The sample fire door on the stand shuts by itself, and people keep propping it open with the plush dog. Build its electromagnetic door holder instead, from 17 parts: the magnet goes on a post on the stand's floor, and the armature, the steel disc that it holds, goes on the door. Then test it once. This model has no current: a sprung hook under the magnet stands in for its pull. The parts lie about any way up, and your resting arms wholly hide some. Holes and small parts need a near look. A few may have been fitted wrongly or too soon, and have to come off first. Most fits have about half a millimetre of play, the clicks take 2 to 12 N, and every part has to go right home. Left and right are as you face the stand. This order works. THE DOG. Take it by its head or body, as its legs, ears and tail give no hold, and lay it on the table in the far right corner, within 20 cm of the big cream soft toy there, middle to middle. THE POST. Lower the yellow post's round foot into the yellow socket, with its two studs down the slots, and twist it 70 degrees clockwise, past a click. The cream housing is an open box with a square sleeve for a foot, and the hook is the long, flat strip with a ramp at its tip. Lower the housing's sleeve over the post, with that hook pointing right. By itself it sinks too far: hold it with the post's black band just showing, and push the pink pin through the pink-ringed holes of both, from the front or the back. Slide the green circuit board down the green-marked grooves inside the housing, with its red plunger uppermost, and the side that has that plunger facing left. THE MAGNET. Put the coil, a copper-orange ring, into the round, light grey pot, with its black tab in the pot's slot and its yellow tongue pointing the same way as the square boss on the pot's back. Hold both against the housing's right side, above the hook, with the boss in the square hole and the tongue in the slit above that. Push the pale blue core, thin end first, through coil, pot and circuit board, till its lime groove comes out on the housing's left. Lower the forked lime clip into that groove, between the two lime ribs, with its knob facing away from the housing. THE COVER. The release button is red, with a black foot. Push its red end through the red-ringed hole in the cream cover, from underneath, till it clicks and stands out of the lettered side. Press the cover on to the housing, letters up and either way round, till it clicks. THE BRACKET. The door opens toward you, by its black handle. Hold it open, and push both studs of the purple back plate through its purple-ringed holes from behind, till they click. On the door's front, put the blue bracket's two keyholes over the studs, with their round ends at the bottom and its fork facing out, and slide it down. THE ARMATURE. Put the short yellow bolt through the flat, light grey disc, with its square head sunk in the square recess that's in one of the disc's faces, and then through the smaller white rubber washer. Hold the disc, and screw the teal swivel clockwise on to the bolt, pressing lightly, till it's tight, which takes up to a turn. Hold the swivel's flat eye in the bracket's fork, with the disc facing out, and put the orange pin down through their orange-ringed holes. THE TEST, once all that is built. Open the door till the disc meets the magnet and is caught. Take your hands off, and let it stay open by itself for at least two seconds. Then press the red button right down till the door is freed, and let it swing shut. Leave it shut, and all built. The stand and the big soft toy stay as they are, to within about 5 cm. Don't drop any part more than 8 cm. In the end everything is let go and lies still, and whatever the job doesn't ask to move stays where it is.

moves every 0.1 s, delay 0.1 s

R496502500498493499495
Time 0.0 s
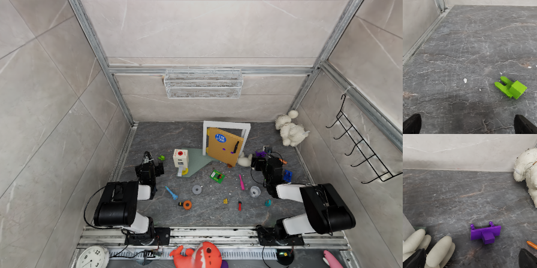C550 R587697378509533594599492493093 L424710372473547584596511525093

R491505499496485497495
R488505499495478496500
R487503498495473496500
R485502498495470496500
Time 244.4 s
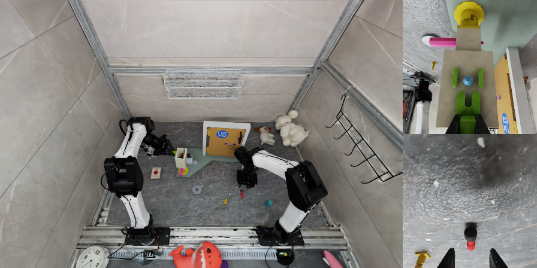C550 R557714338497598481598499481036 L466677367568573494509499600013

hold
L501502499499500500490
L500504499
L500504500
L500504500
L500504501
L500505501
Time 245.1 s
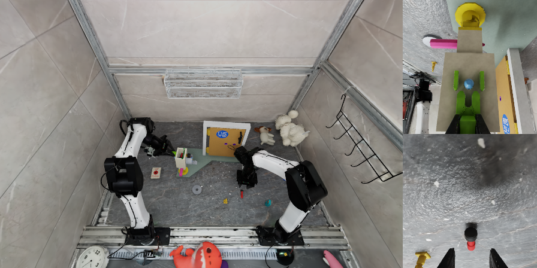C550 R557714338497598481598499481036 L466678366568573494509500600013

L500504501
L500504501
L500504501
L500503501
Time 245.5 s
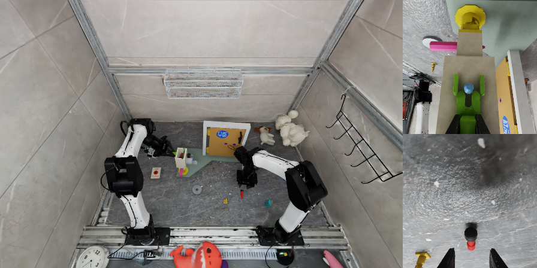C550 R557714338497598481598499481036 L466680366568573494509500600013

hold
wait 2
L500503500
L500505500
L500508500
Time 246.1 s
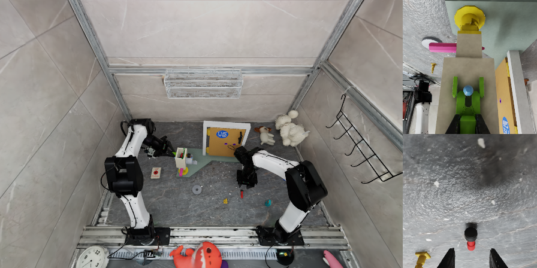C550 R557714338497598481598499481036 L466680366568573494509500600013

L500509500
L500508500500500501490
L500507500
L500505501
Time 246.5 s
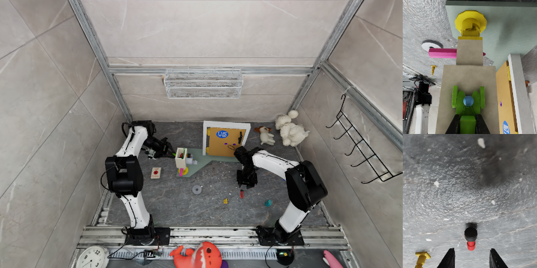C550 R557714338497598481598499481036 L466683366568573494509500600013

L499505500
L499504500500500502490
L498504500
L498505500499500503490
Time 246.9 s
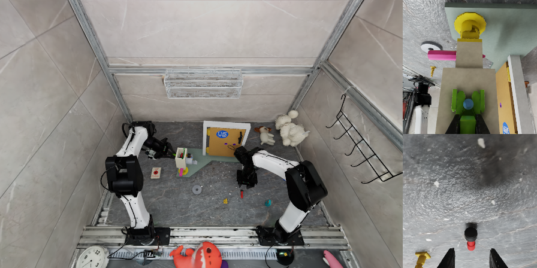C550 R557714338497598481598499481036 L466684366568573494509500600013

L498506500499501503490
L498506500499501503490
L498506500499501503490
L498506500499501503490
L498506500499501503490
L498506500499501503490
L498505500
L498505500
L498505500
L498505500
L498505500
L499503500499500501490
L500500500500500500490
L500501500500500500524
L500501500499500500524
L500501500499500500520
hold
L501498501
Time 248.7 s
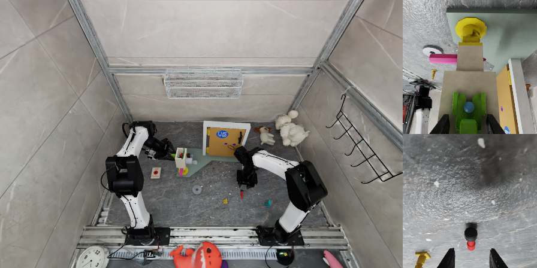C550 R557714338497598481598499481036 L465685366565575493510501600036

L501498501500499497500
L501498501500499497500
L502498500
L503498500
L503498500
L502498500
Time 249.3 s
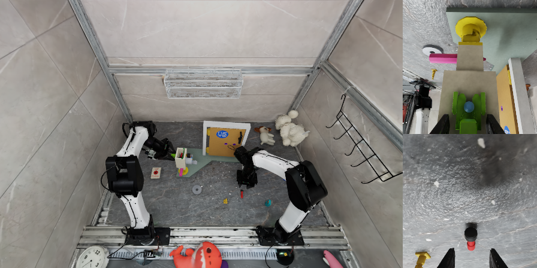C550 R557714338497598481598499481036 L465685366566575493510500600036

hold
hold
hold
hold
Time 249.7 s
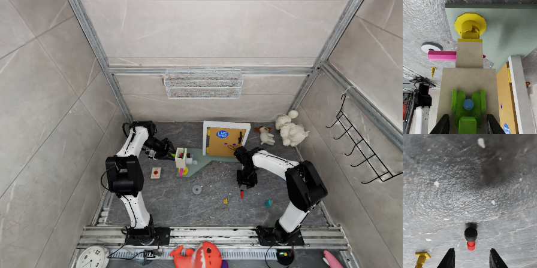C550 R557714338497598481598499481036 L466684366567574493509500600036

hold
R499503500
R499506501501500500500
R499509500
R500512499501499500500
R499514499
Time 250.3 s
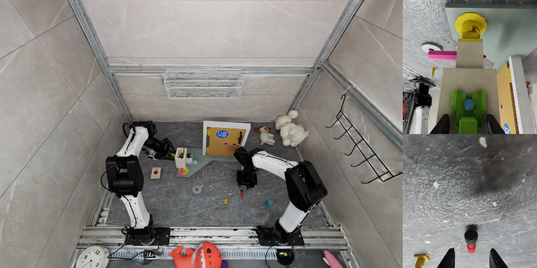C550 R557716338497598481598500482036 L466684366567574493509500600036

R498514499
R498511501
R498510501
R499510500
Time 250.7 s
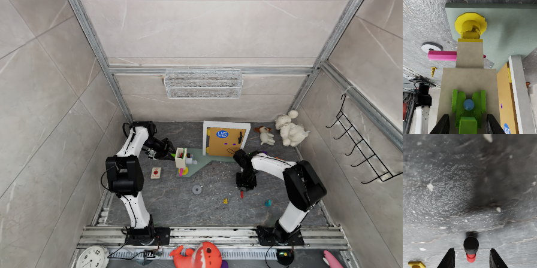C550 R557719337497598482599500483036 L466684366567574493509500600036

R500511498
R501511497498501499500
R500511498
R500508499
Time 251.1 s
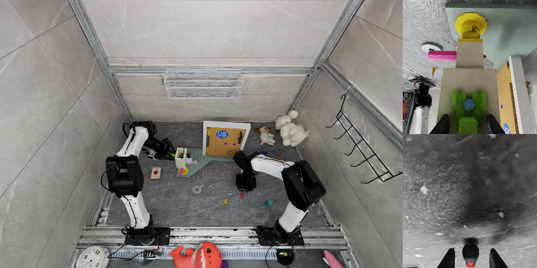C550 R557721336497598482599500483036 L466684366567574493509500600036

R500505500
R500503500
R500503500
R500503500
R500503500
R500502499
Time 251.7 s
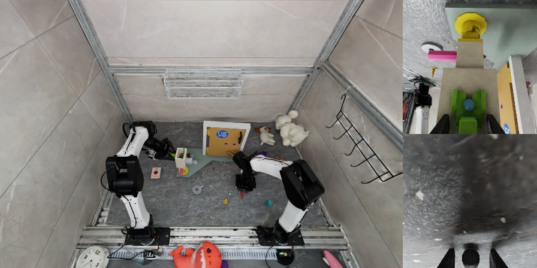C550 R557723336497598481598499483036 L466684366567574493509500600036

hold
hold
hold
R500500500500499500465
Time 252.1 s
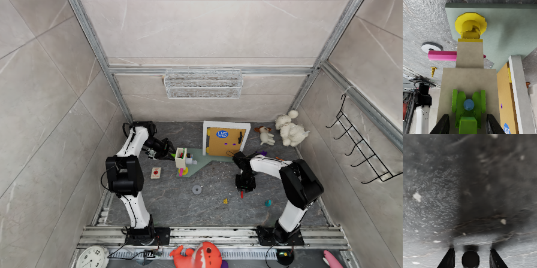C550 R557723336497598481598499482036 L466684366567574493509500600036

R500501500500499500465
R500500500500500500484
R500500500500500500486
R500500500500500500487
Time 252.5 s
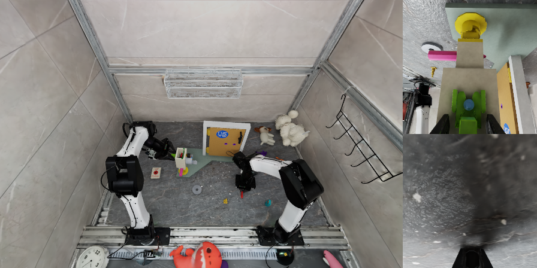C550 R557723336497598481598499482015 L466684366567574493509500600036

R500500500500499500486
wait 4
R501489498499500500490 L493492497499501500500
R501478495498500500490 L485484494499502500500
R500469494495502502490 L477479497501504501500
R496461496495505505490 L472479501504505502500
R489462494492508510490 L467494502507510505534
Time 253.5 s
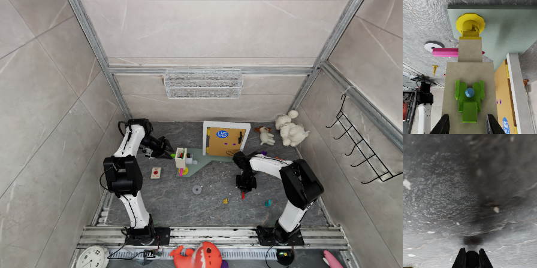C550 R557720334499597477598497482015 L462680367567574494510498599036

R484466489488510513490 L463508501509514508534
R483472487485512514490 L461521496509517510519
R481474487484514514490 L462528493508519511500
R483479490486512512490 L470524492506517510500
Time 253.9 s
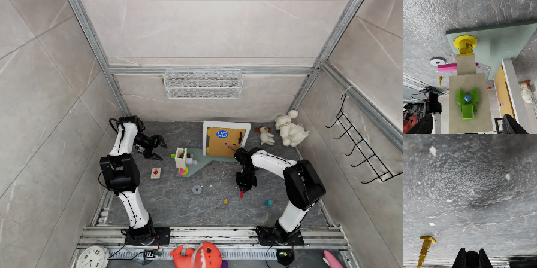C550 R553713332488594468597504476015 L451681368562578495520490597069

R482480490485513512490 L471526493507518510500
R481480491483514513490 L469528496509519511500
R479479492482515514490 L465527498512521513500
R478478494481516515490 L463525500514521515500
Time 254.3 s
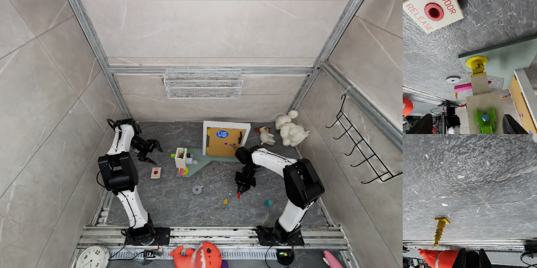C550 R549709329475587458593510465015 L442688366555583491536486592069

R477477495481517515490 L465524501515522515500
R477477497481517515490 L467523502516522515500
R477477499481518515490 L470520503517523516500
R477477502480518516490 L471515504518523516500
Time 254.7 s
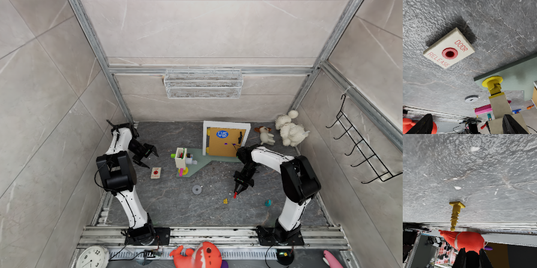C550 R544707328460576449587513452015 L434697365544589490555482582069

R478478504480518516490 L474510505519523517500
R478478507480518516490 L475506506519522517500
R480480506479519515490 L480505506519523517500
R481482506478519514490 L485504507519523516500
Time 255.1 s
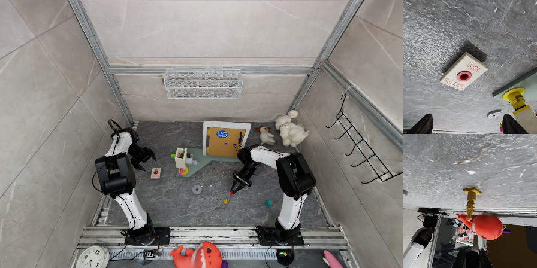C550 R539704328444561444577513438015 L429703363533594494572480566069

R482484511480520515490 L488503507519523516500
R483487515482520515490 L488501509519523516500
R483490517483520515490 L490499510520523517500
R483494518484519514490 L491498510520522517500
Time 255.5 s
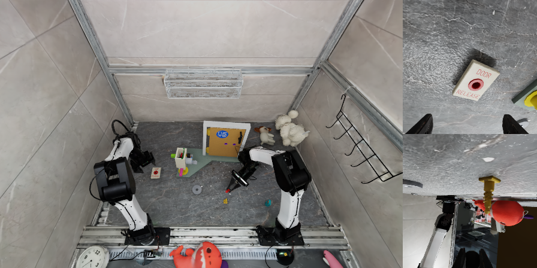C550 R534703330430545445565510425015 L427707361522598500586481547069

R480497509487514511490 L494496509520522517500
R477498501490509508490 L496494511520521517500
R478498495493505506490 L499492512520521517500
R478500490495503504490 L501491511519521516500
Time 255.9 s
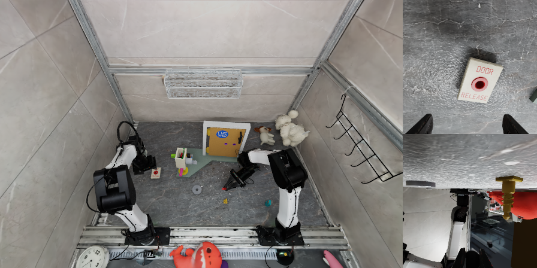C550 R530705332422535449556505417015 L428708359513599508595486526069

R500500500500500500490 L500500500500500500500
R500500500 L500500500500500500500
R503500503 L498500503
R502500503 L499497504
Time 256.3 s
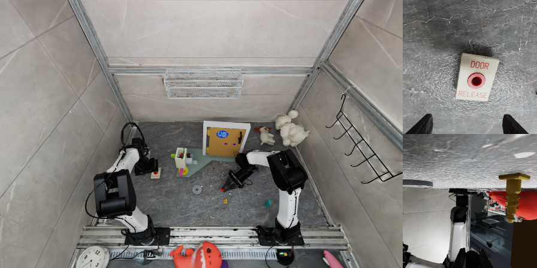C550 R528705330422535448557505418015 L430710357510599510598488518069

R502500503 L499496505503500501500
R502500503 L499496505503500501500
R502490503498501499490 L499492509508503505500
R502481503497501499490 L499488513512507508500
R504473507498502498490 L500485515516509510500
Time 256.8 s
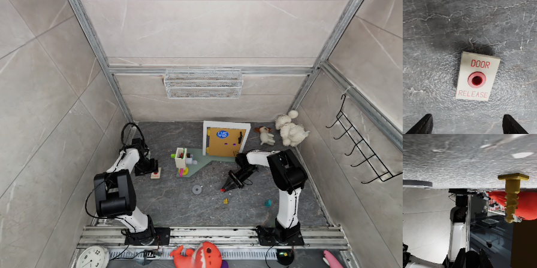C550 R528705330422536448557504418015 L430710356510599510598488517069

R506466510499503499490 L501481518519511513500
R510466518506506499490 L500485519519511513500
R512466524513508499490 L500489520518510512500
R516468528517511498490 L498501519513506509500
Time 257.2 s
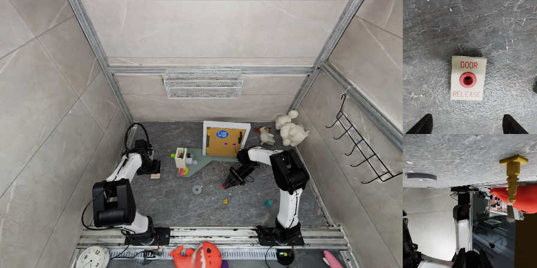C550 R530700333422538450555503417015 L433707357505598521600494506069

R518471533519514498490 L497509518509504507500
R519472538520515498490 L496512517507501505500
R520472539520516498490 L495513516505500504500
R519472540521516498490 L495508515505500504500
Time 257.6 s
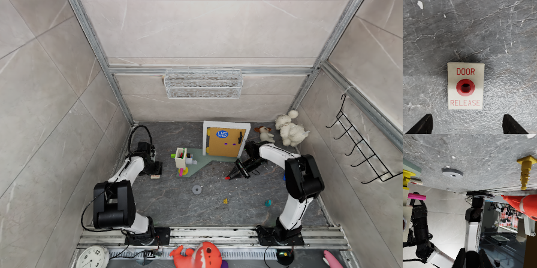C550 R536692343418547467545517412015 L433711359502597525600497502069

R519470541522517499490 L495502514505500504500
R519468542523517499490 L495498513506500504500
R520468541522516500490 L496497512505500503500
R514474531517512500490 L496497511505500503500
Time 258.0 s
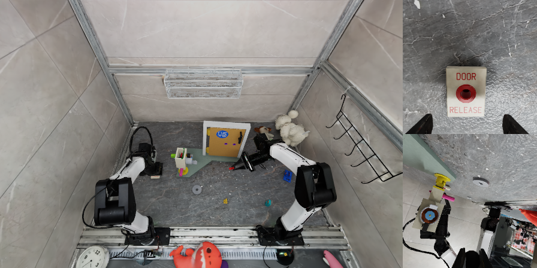C550 R542686353416554490532533411015 L433713359502597525600498502069

R512476529516511501490 L496497511505500503500
R509476527516510501490 L496498510504500503500
R509475526516510501490 L497498507503500502500
R501478519514507502490 L498499504
